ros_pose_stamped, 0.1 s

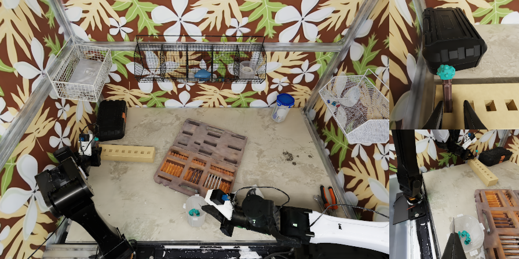R 101 28 228, 32 85 -41, 93 -36 -1, 2. L 422 509 69, 89 -8 -45, -8 -100 2, 24. Camera -116 60 885, 63 0 -78, 0 -100 0
right_pose: {position: {x: 0.1012, y: 0.0282, z: 0.2276}, orientation: {x: -0.694, y: -0.472, z: -0.445, w: 0.312}}
right_gripper: {position: 0.0021}
left_pose: {position: {x: 0.4215, y: 0.5086, z: 0.0691}, orientation: {x: 0.851, y: -0.031, z: 0.524, w: 0.029}}
left_gripper: {position: 0.0238}

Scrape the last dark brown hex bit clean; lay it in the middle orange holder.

right_pose: {position: {x: 0.1012, y: 0.0282, z: 0.2273}, orientation: {x: -0.694, y: -0.472, z: -0.445, w: 0.311}}
right_gripper: {position: 0.0000}
left_pose: {position: {x: 0.4387, y: 0.5147, z: 0.0702}, orientation: {x: 0.846, y: -0.026, z: 0.532, w: 0.019}}
left_gripper: {position: 0.0248}
